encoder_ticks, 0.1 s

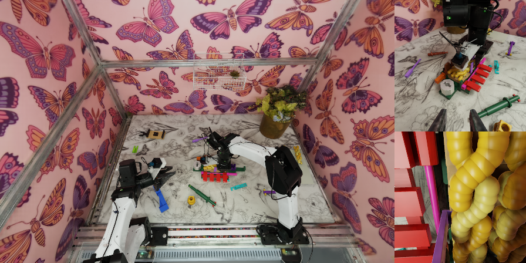R joints 39 117 89 -61 4 -48, 306 -63 53, 4 -2 -100, 100 -5 4, 31. L joints 9 48 25 -17 64 37, 225 186 184, 48 -84 -27, -87 -50 0, 28. Camera -120 61 885, 63 1 -78, -1 -100 -2
2497,3380,3060,1356,2088,1501,31,2155,2594,2328,1859,2778,2465,28

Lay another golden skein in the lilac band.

2506,3341,3080,1316,2098,1518,30,2155,2594,2328,1859,2778,2465,27
